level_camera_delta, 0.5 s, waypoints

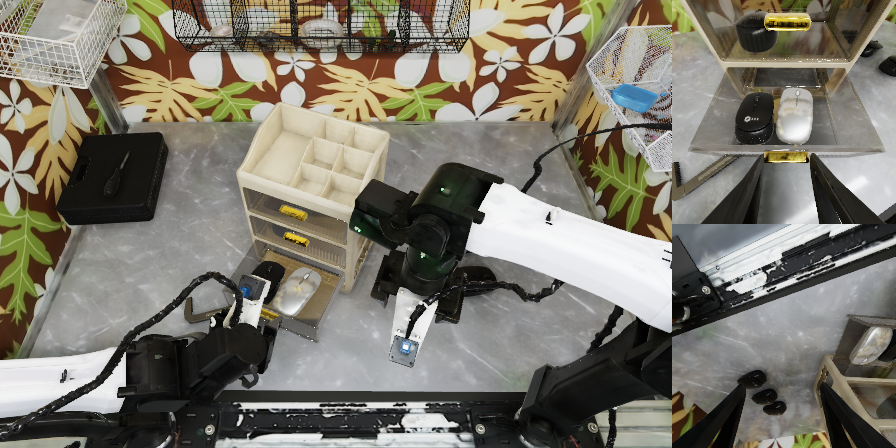R 115 585 282, 0 100 1, -95 0 33, 73. L -120 685 310, 33 55 77, 92 1 -39, 48. Camera 761, 0 80 60, 100 0 0

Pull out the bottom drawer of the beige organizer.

R500500500500500500501 L494506495496500502456
